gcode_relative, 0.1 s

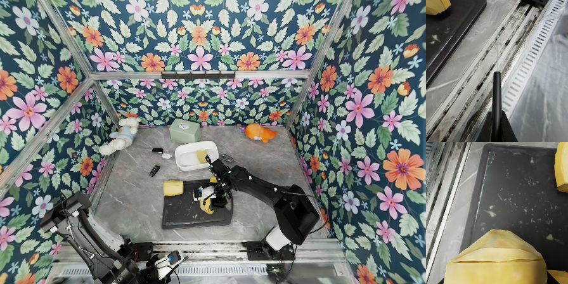R 175 -39 95, -20 52 -83, 97 24 -8, 64. L -58 85 92, 33 -58 -74, -87 -50 1, 9. Camera -112 -63 889, 63 0 -78, -1 -100 -1

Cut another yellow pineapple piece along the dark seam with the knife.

T1 G91 G1 X-7.2 Y-6.0 Z0.1 A0.0 B0.1 C-3.7 S61.1
T2 G91 G1 X0.0 Y1.2 Z2.0 A0.0 B-0.2 C0.8 S0.5
